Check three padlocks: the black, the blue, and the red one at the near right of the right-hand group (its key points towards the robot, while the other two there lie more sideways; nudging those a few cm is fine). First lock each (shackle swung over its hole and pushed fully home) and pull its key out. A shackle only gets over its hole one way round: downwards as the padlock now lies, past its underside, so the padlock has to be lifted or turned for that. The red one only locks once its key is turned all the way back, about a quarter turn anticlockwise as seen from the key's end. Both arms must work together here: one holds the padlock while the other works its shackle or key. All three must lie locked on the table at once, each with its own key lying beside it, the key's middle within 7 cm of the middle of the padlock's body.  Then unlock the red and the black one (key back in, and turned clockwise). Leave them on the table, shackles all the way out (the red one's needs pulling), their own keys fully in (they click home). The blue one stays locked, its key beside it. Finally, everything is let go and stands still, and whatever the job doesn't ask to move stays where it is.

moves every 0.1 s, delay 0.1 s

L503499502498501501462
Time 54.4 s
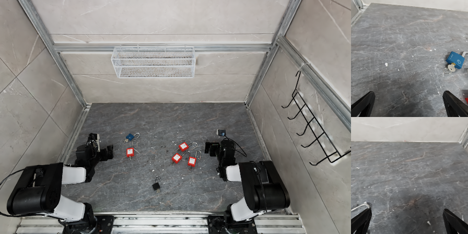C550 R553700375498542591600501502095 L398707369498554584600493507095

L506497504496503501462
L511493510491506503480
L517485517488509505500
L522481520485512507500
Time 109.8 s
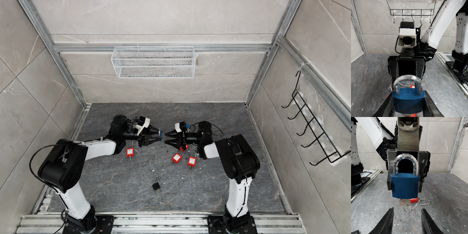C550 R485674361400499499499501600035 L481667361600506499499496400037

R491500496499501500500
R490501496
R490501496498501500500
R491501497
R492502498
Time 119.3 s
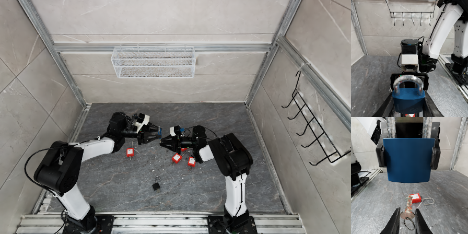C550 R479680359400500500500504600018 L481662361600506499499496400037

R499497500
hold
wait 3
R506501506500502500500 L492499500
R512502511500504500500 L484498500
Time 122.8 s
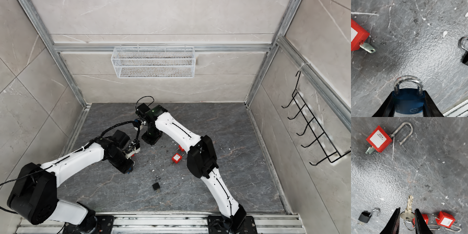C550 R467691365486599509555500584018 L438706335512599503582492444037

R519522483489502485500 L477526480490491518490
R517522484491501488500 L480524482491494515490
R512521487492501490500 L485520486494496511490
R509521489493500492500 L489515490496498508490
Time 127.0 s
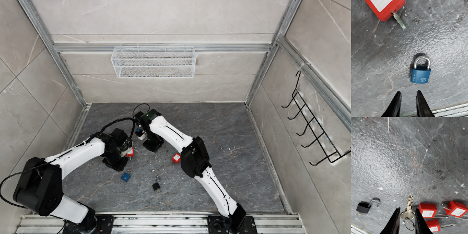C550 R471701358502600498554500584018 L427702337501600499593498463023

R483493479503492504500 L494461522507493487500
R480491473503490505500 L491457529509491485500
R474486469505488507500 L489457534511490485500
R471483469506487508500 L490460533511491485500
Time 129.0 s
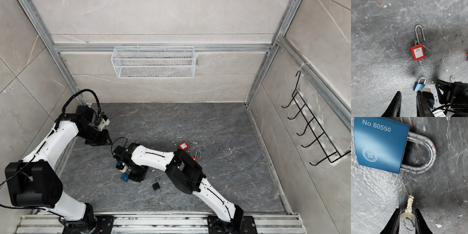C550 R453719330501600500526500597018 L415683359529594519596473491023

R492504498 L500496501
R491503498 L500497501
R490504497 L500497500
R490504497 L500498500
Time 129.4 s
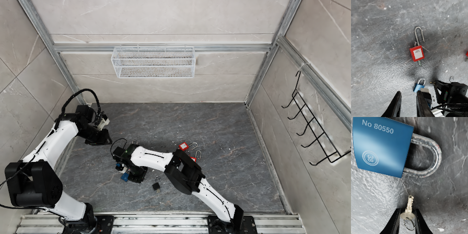C550 R453720330501600500526500597018 L415682359529594519596473491023

R491504497 L500498500
R492504498
R493504498
R493504498
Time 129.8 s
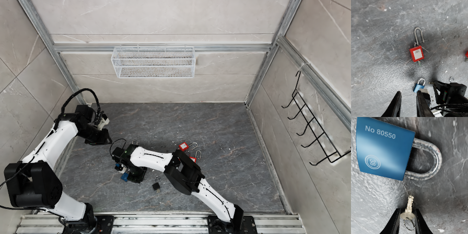C550 R452720330501600501526499597018 L415682359529594520596473491023

R493504497
R494504498
R495504498
R495504498
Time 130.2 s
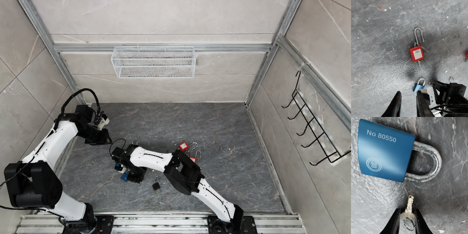C550 R452720330500600501526499597018 L415682359529594520596473491023

R496504498
R497504498
R499501499
R501498500
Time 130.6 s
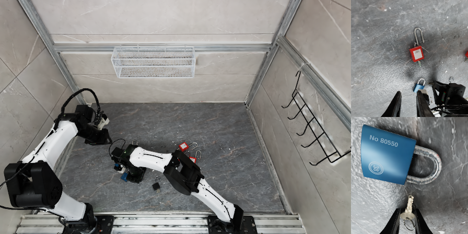C550 R451720330500600501526499597018 L415682359528594520596473491023

R501498500500500500515
R501499500500500500515
R501499499500500500510
R502499498
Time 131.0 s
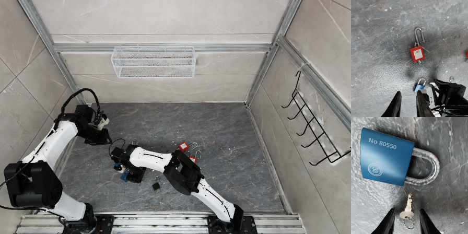C550 R451720330499600502526498597031 L415682359528594520596473491023

R502499498
R502499498
R502499498
R502499498
R502492498
R503486498
R505471497499502500520
R507456497499505500520
R513450495500512501511
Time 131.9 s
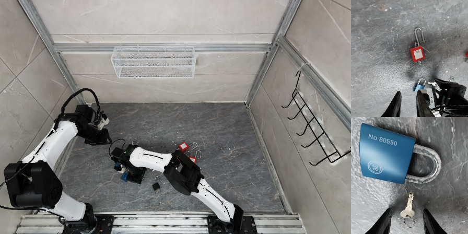C550 R452719329502600500527499596051 L415682359528594520596473491023

R517448495501519503500
R523454493501523503500
R525459492501526504500
R524467493501527504500
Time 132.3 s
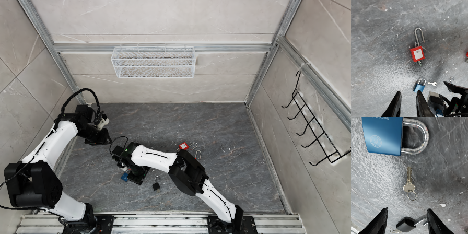C550 R458711326503600500544499590051 L415682359528594520596473491023

R523474495502528504500
R519478497503528505500
R518480498503528506500
R516481499504527507500
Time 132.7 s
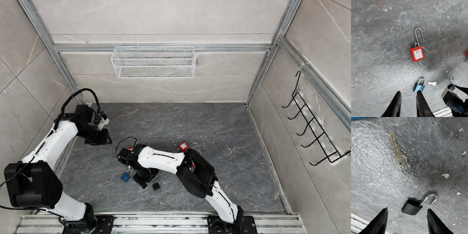C550 R467711322506600498565498576051 L415682359528594520596473491023

R513481500504525507500
R509482502504521507500
R506482503503518507500
R505483504503515506500
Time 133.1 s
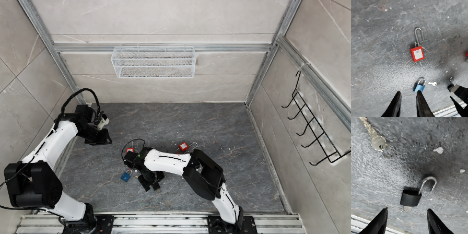C550 R472712319505600498579497561051 L415682359528594520596473491023

R505483504503513506500
R505483505503512506500
R503482506503509506500
R502481506503509506500
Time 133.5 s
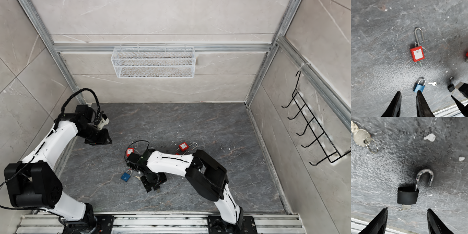C550 R474712318504600498585497552051 L415682359528594520596473491023

R502482506503509506500
R502482505503507505500
R501481506503505505500
R499481507503503505500
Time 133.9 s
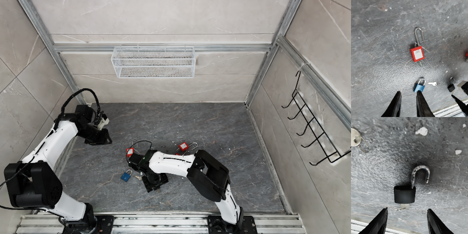C550 R475713318504600498588498547051 L415682359528594520596473491023

R499481507503502505500
R500481507503502505500
R500481507503502504500
R500483506503501504500
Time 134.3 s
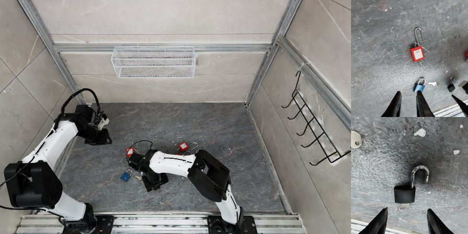C550 R475711318501600499589499546051 L415682359528594520596473491023

R500489504
R500496502
hold
hold
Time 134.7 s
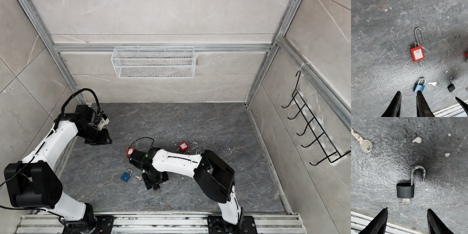C550 R475708319498600501589501545051 L415682359528594520596473491023

hold
hold
hold
hold
hold
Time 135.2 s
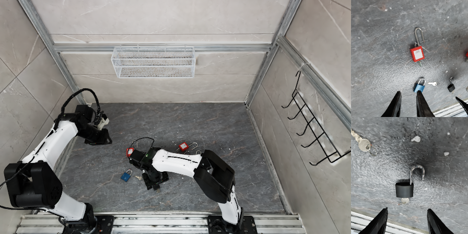C550 R475708319499600501589500545051 L415682359528594520596473491023

R495507501500499499500
R491514500500497499500
R491522500499497499500
R494527499499497498500
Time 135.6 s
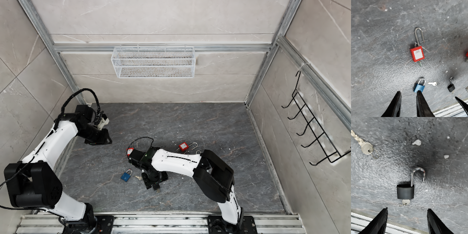C550 R474709320500600501589500546051 L415682359528594520596473491023

R496526499
R497523498
R499521498
R501519497499497499500
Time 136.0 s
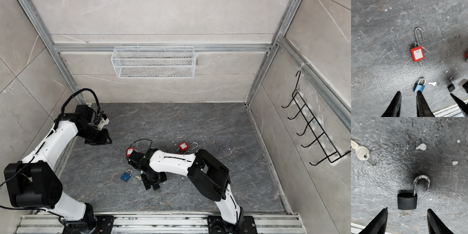C550 R472713321499600501589500546051 L415682359528594520596473491023

R502520496499497498500
R503521496499498498500
R503522496499498498500
R503522496499498498500
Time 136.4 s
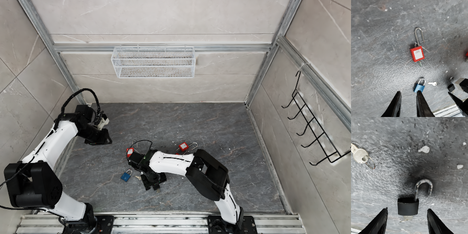C550 R472715321499600501589501546051 L415682359528594520596473491023

R503518496499498498500
R502515496499498498500
R503513496499498498500
R504513495498498498500
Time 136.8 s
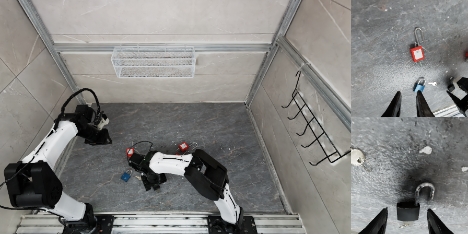C550 R472717321498600502589501546051 L415682359528594520596473491023

R504513495498498497500
R504513495498498497500
R504511495498499498500
R502507496
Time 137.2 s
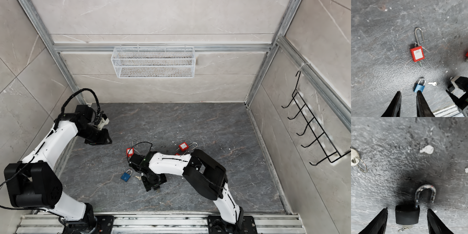C550 R473720320501600501588499547051 L415682359528594520596473491023

R500502498
R497499499
R498499499
R499499498
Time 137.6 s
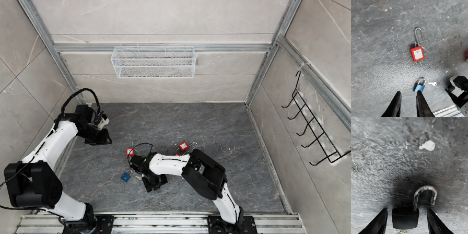C550 R473720320501600500588499548051 L415682359528594520596473491023

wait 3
R499499500500500500460
R500499500500500500460
R500499500500500500466
R499499501500500500468
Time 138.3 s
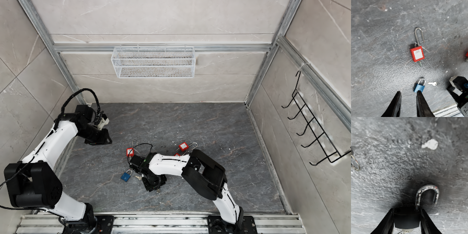C550 R473720320500600500588500548032 L415682359528594520596473491023

R499500501500500500468
R499500501501500500468
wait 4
R500492501
R500484501
R500470502501499500490
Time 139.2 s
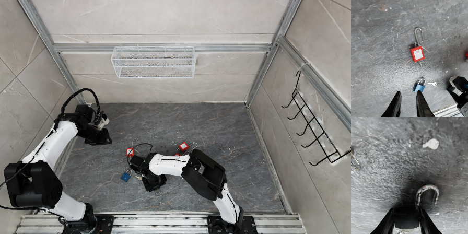C550 R473720320501600500588500548032 L415682359528594520596473491023

R500456503502498500490
R501455503503497500490
R504458507508491500490
R507463512513486500490
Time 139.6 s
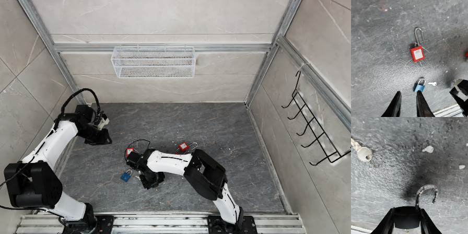C550 R471712321501600501587499550032 L415682359528594520596473491023

R508469516516481499490
R506472520518479499490
R506475522520478499490
R506477522520478499490
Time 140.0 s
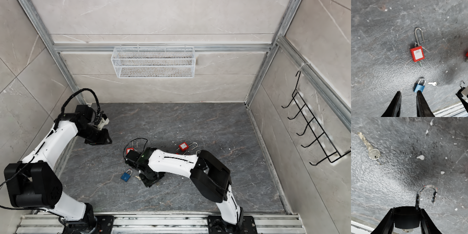C550 R473706324502599514576490565032 L415682359528594520596473491023

R505478523521477500490
R502476524521477501490
R501475525522477501490
R499474526522477502490
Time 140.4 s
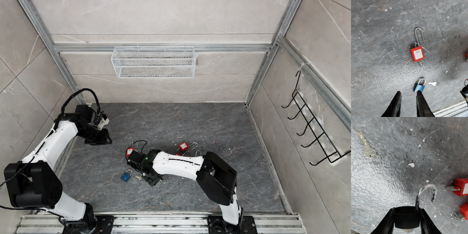C550 R475704329499596529559477578032 L415682359528594520596473491023

R498474526523477502490
R497474527523477502490
R496473528523478503490
R496472529523478503490
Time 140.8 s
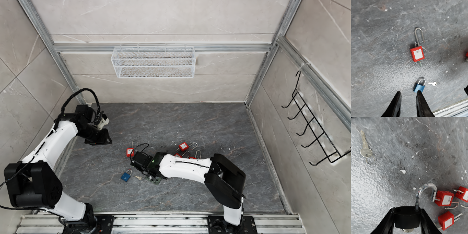C550 R475702333492590542538464585032 L415682359528594520596473491023

R495470529523478504490
R495469530524479504490
R495468530524479505490
R494467529524479505490
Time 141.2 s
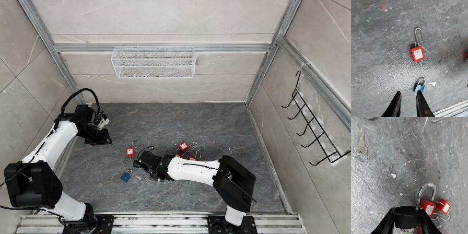C550 R476700338482583552518451585032 L415682359528594520596473491023

R493466530524478505490
R492465530525478506490
R490464528524477506490 L506497499501502499500
R489464525524477507490 L513495498501504498500
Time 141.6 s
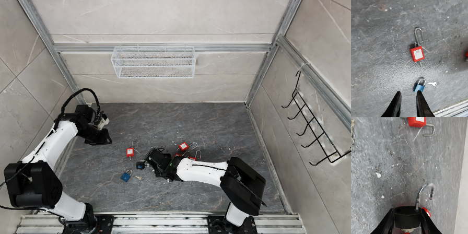C550 R478698344472575560498437578032 L415682359528594520596473491023

R487462524523477508490 L526489496502508496500
R488461522523477508490 L538483494503512494500
R487462518519482509490 L534483495503511494500
R487462516518483509490 L536481494503511493500
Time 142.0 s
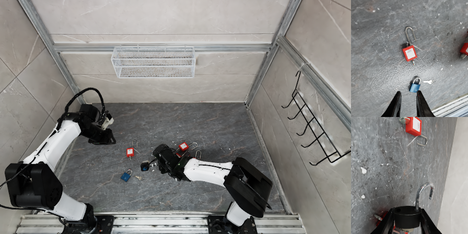C550 R478696350460567562482428567032 L423679358533593519594471481023

R488463515518483509490 L537482493502512492500
R491464516518483509490 L543481492502513492500
R492464516518483509490 L546479491502514491500
R491462515519483509490 L546479491502514491500
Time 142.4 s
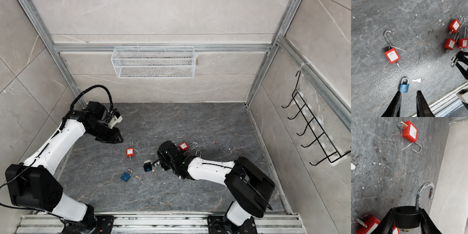C550 R478694353451562561473422557032 L435673357540590517589466469023

R490460514519483509490 L545480492501514491500
R491461513519483509490 L545483492501514492500
R491462512518484509490 L546486493500514492500
R492465510517485508490 L544492493499513492500
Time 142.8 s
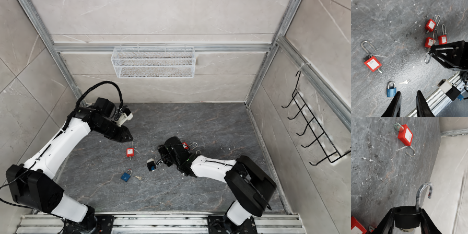C550 R477691357441555559467417544032 L448666354549586515581462454023

R492468507514489508490 L532497496498509494500
R493471506512491508490 L527502498498507495500
R494474505511493508490 L526504500499506496500
R495475505510494507490 L527506501499506496500
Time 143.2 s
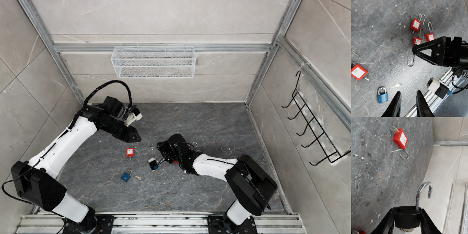C550 R476688358435551557464414535032 L456665352553584510575459448023

R496477505509495507490 L526505503500505495500
R496478505508496507490 L522504505500504495500
R497478505508497507490 L518502506501503496500
R497479505507498507490 L515505506500502497500
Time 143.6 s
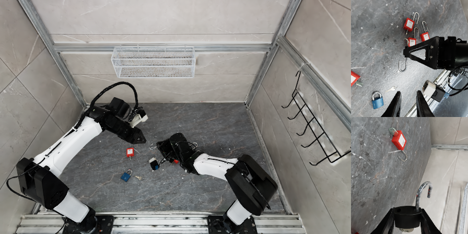C550 R476688358433549556463413532032 L461666351555584507572458445023

R497479505507498507490 L514507506500501497500
R497480505506499507490 L513509506
R497481504506499506490 L513511505
R498484503505499505490 L512513504
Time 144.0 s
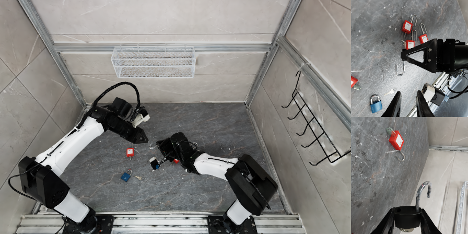C550 R476686359431546556464411530032 L464665352556583509571458444023

R498487502504500504490 L510514503
R499489501503500503490 L508513502
R500491501 L506513502
R500494500 L506512501
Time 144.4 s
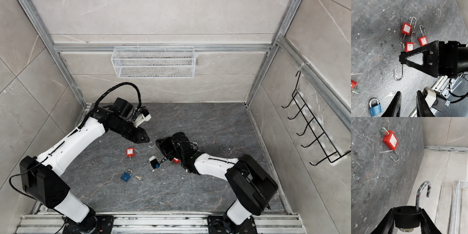C550 R475683360429542557467409526032 L465666353556582509571458444023

R500498500 L506512501
L506512501
R501502500 L505511500
R501502500 L503506500
